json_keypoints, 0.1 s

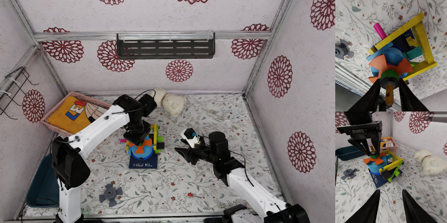R 280 -116 185, 53 76 -37, 82 -57 1, 44. L 311 59 182, 8 -2 -100, 83 -56 8, 36. Camera -136 -55 900, 65 -1 -76, -2 -100 0
{"right": {"points": [216.6, -207.5, 229.5, 253.7, -97.7, 184.9, 306.6, -134.1, 185.3]}, "left": {"points": [301.2, 61.7, 301.8, 334.1, 43.4, 184.5, 288.1, 74.6, 180.0]}}

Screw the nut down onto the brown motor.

{"right": {"points": [216.7, -207.7, 229.5, 253.7, -97.7, 184.9, 306.9, -134.5, 185.4]}, "left": {"points": [299.8, 60.8, 301.8, 321.4, 34.8, 183.6, 298.2, 82.7, 180.8]}}
